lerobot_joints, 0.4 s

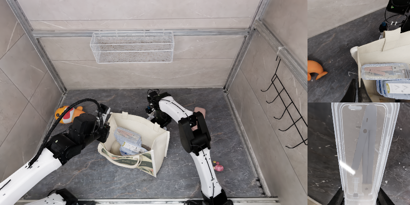R joints 28 132 111 -69 2 -14, 394 -100 44, 0 -3 -100, 67 -75 2, 46. L joints -33 59 52 -31 -13 0, 294 153 235, 76 -24 -61, -39 -91 -13, 3. Camera -130 -61 886, 65 0 -76, 0 -100 -1
{"right_j1.pos": 27.8, "right_j2.pos": 132.3, "right_j3.pos": 110.7, "right_j4.pos": -69.4, "right_j5.pos": 1.7, "right_j6.pos": -14.3, "right_grip.pos": 50, "left_j1.pos": -32.9, "left_j2.pos": 59.5, "left_j3.pos": 52.2, "left_j4.pos": -30.5, "left_j5.pos": -12.8, "left_j6.pos": -0.1, "left_grip.pos": 3}

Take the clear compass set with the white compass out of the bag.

{"right_j1.pos": 27.6, "right_j2.pos": 133.1, "right_j3.pos": 107.1, "right_j4.pos": -65.0, "right_j5.pos": 0.7, "right_j6.pos": -14.5, "right_grip.pos": 42, "left_j1.pos": -32.9, "left_j2.pos": 59.5, "left_j3.pos": 52.2, "left_j4.pos": -30.5, "left_j5.pos": -12.8, "left_j6.pos": -0.1, "left_grip.pos": 0}
